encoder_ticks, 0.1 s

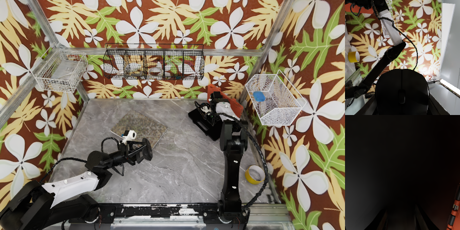R joints -1 135 113 -52 5 -40, 522 -327 33, 27 -11 -96, 58 -77 25, 35. L joints -32 68 17 72 41 -105, 200 46 275, 24 -93 26, -5 26 96, 57. Camera -118 -57 882, 63 -1 -78, 0 -100 1
2034,3580,3334,1460,2106,1590,35,1683,2819,2237,2872,2509,854,57

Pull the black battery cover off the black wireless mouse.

2024,3524,3286,1475,2083,1577,35,1683,2819,2237,2871,2509,854,30
